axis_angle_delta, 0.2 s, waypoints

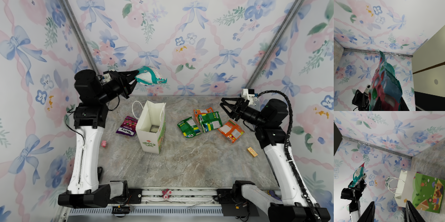R 311 -184 412, 63 78 -4, 21 -22 -95, 44. L 346 195 537, 73 -68 3, 7 13 99, 21. Camera -116 78 887, 62 -1 -78, 0 -100 1

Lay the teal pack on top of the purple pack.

right position: 3.1 -2.4 -9.8; rotation: -0.97 -0.11 -0.22 25.0; gripper: 4.4
left position: 2.7 8.3 -1.4; rotation: 0.32 0.36 0.88 17.7; gripper: 1.8
